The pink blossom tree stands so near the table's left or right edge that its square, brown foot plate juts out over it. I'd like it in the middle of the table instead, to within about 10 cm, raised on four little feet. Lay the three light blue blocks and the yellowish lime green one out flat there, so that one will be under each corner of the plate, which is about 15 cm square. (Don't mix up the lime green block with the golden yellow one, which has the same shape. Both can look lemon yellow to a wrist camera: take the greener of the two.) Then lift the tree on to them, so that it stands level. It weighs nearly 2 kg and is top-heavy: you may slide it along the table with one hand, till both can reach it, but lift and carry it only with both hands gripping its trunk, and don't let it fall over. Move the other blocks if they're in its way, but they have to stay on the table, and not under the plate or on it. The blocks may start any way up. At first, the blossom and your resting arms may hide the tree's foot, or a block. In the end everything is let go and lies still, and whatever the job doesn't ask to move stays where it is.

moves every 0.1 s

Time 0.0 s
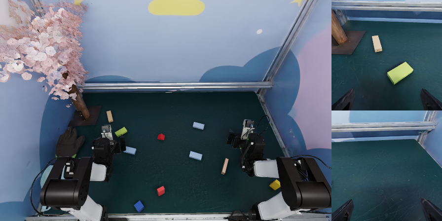C551 R592700381510536593599498490095 L431705375490541591600502510096

R497500499499498499468
R493501497497496498468
R485502494493491496482
R479501490490486494500
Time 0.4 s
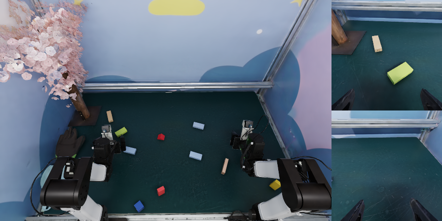C551 R592701380509538592600497492064 L431705375490541591600502510096

R471500488488481492500
R468502488486479491500
R466504488484477490500
R466506487483477490500
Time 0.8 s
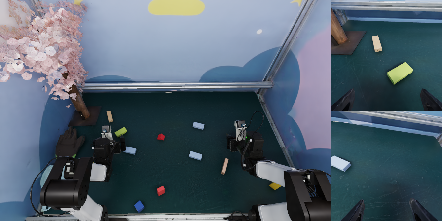C551 R582701376494550587598488514064 L431705375490541591600502510096

R466507484483477490500
R466507482483477490500
R466506481483477490500
R467505482483477490500
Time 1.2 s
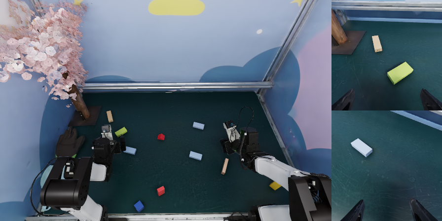C551 R572702372481563575591483537064 L431705375490541591600502510096

R468503481483477490500
R469504480483477490500
R469507479482477490500
R469510477481477490500
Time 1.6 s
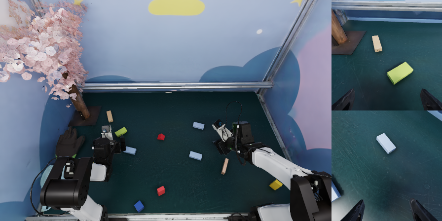C551 R563702369473574561579481558064 L431705375490541591600502510096

R470511476480477490500
R471510475481477490500
R472508475481477490500
R472508475481477490500
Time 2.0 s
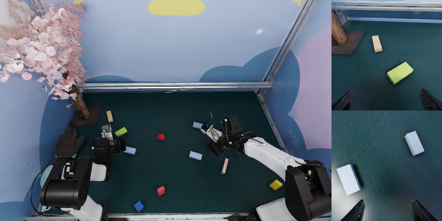C551 R553703365470585542562484577064 L431705375490541591600502510096

R473507475481478490500
R477507475482480491500
R483506477485484492500
R487505478486487493500
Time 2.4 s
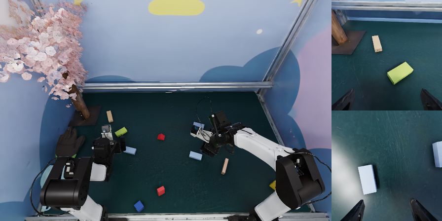C551 R545705361471592526546490588064 L431705375490541591600502510096

R490503481488489495500
R491502484489490495500
R492502485490491496500
R491502486491491496500
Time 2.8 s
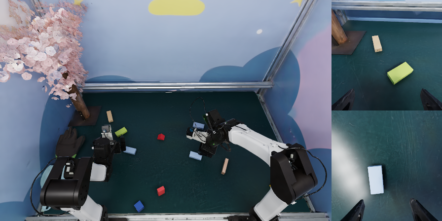C551 R542705359473595518538494592064 L431705375490541591600502510096

R491502486491492497500
R492501486491492497500
R494501488492494497500
R497500489493495498500
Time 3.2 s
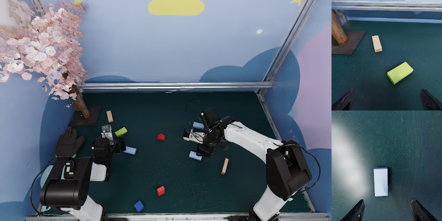C551 R540705358475596512532496595064 L431705375490541591600502510096

R498500490494497499500
R500500491495497499500
R499500492495498499500
R499500492495498500500
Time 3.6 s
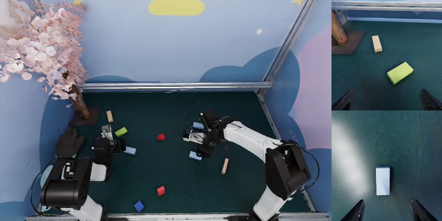C551 R540705357476596510531498595064 L431705375490541591600502510096

R499500493496498500500
R499500494497499500500
R499500497
hold
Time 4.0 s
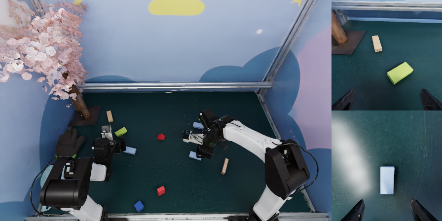C551 R539705355476597507530501596064 L431705375490541591600502510096

hold
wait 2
R499509501
R497518502
R497526502
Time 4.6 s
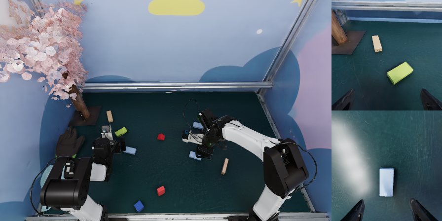C551 R539707356475597507529500596064 L431705375490541591600502510096

R497529500
R498526500
R498521502
R498517502
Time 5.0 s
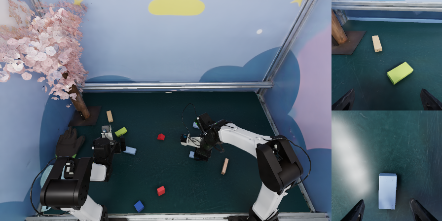C551 R538713355476597506529501596064 L431705375490541591600502510096

R499515501
R500515500
R500515499
R501515498
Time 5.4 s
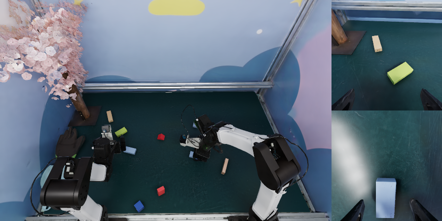C551 R537717356475597507528500596064 L431705375490541591600502510096

R501514498
R501511498
R502508498
R502507497
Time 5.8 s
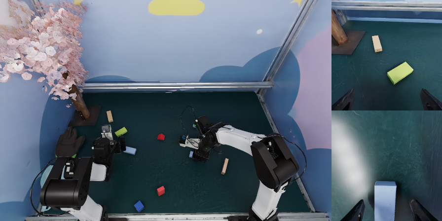C551 R537718357475596507528500596064 L431705375490541591600502510096

R503506496
R503506496
R503507496
R502505497
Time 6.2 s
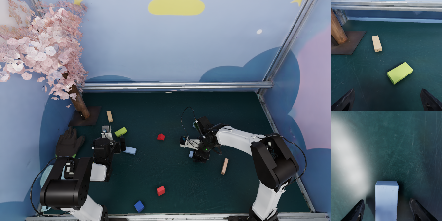C551 R537719356475597507529501596064 L431705375490541591600502510096

R501503499
hold
hold
hold
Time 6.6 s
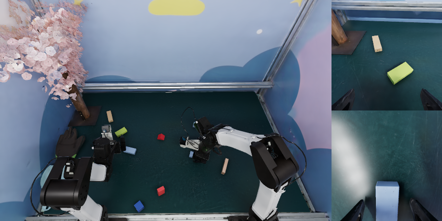C551 R537720356475597507530501596064 L431705375490541591600502510096

hold
R501500500500500499460
R501500500500500499460
R501500500500500499460
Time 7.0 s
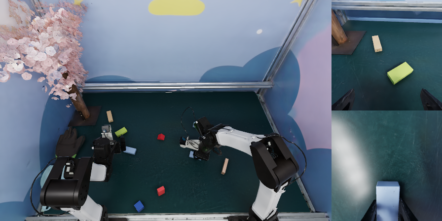C551 R537720356475597507530500596028 L431705375490541591600502510096

R501500500500500500473
R501500500500500500474
R501500500500500500474
hold
R501495500
R501491500
R501480501500497500490
R502470503500493500490
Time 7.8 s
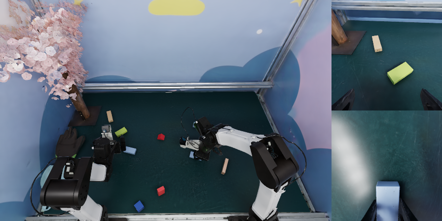C551 R537720355476597506530501596028 L431705375490541591600502510096

R502466512501487500490
R503466521502481501490
R506476527501477502490
R509489527498475501490
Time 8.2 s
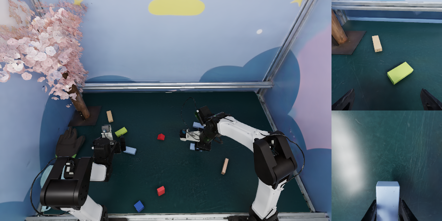C551 R537710362475597506517498599028 L431705375490541591600502510096

R507497515497480501490
R505503508497480501490
R503504505498481502490
R501503507499484503490
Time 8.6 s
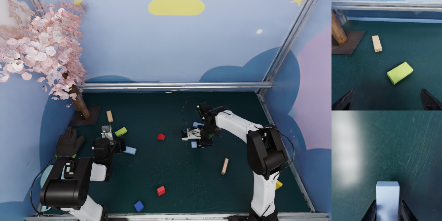C551 R540713368477597498496501600028 L431705375490541591600502510096

R500505506500489503490
R499504503500492503490
R498504503500494503490
R498505503500496504490
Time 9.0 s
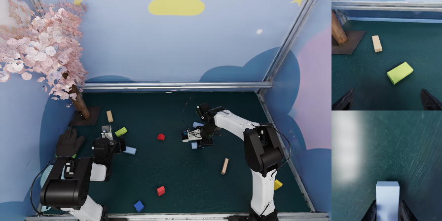C551 R540716368478597496489502599028 L431705375490541591600502510096

R498506503500497504490
R498503503500498504490
R499505501500498503490
R500507500499499503490
